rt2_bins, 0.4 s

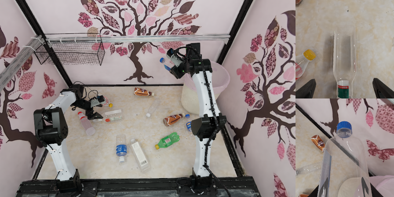R 537 -222 356, 71 32 -63, 61 -73 32, 52. L 425 245 105, 12 -59 -80, -98 -22 1, 89. Camera -115 -58 887, 63 -1 -77, -2 -100 -1

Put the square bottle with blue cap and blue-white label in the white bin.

0 129 90 131 117 126 104 146 128 128 128 128 128 128 0
